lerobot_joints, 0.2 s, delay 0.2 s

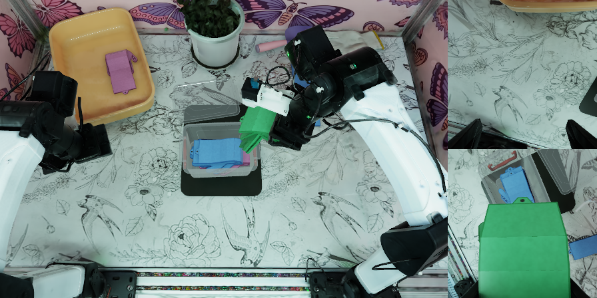R joints 26 101 107 -83 -14 -41, 307 -111 238, 9 32 -94, 94 -35 -3, 64. L joints -2 82 74 -74 -4 -22, 269 305 174, 15 5 -99, 34 -94 0, 91. Camera 5 5 864, 38 0 -93, 0 -100 1
{"right_j1.pos": 26.3, "right_j2.pos": 101.4, "right_j3.pos": 107.4, "right_j4.pos": -83.2, "right_j5.pos": -14.0, "right_j6.pos": -41.4, "right_grip.pos": 70, "left_j1.pos": -2.2, "left_j2.pos": 81.9, "left_j3.pos": 74.4, "left_j4.pos": -74.2, "left_j5.pos": -4.3, "left_j6.pos": -22.0, "left_grip.pos": 100}

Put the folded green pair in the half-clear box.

{"right_j1.pos": 31.3, "right_j2.pos": 110.3, "right_j3.pos": 116.2, "right_j4.pos": -80.5, "right_j5.pos": -19.2, "right_j6.pos": -49.6, "right_grip.pos": 55, "left_j1.pos": -2.2, "left_j2.pos": 81.9, "left_j3.pos": 74.4, "left_j4.pos": -74.2, "left_j5.pos": -4.3, "left_j6.pos": -22.0, "left_grip.pos": 100}
